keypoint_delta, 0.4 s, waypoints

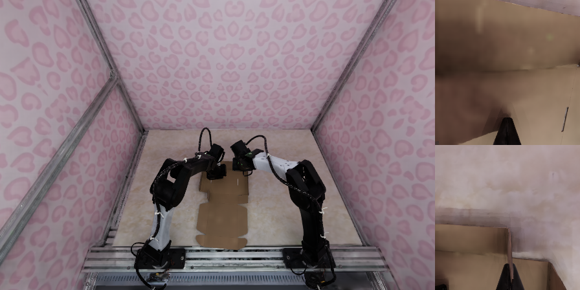R 124 843 542, -7 90 44, 100 8 0, 1. L 26 876 497, 37 92 16, 93 -37 -4, 0. Camera 892, 0 77 63, 100 0 0

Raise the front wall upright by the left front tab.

R495513464515491520506488521 L498507498494502498494501498
